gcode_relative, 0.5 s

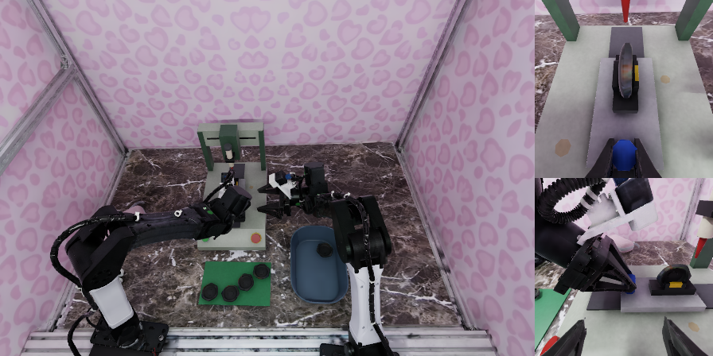R 396 -10 126, -10 99 -13, 99 10 -2, 67. L 391 89 98, 75 9 -65, 11 -99 -1, 19. Camera -123 -116 898, 62 10 -78, 12 -99 -3

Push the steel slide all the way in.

T1 G91 G1 X0.0 Y0.0 Z0.0 A0.0 B0.0 C0.0 S67.8
T2 G91 G1 X14.4 Y1.5 Z0.0 A0.0 B0.0 C0.0 S13.5
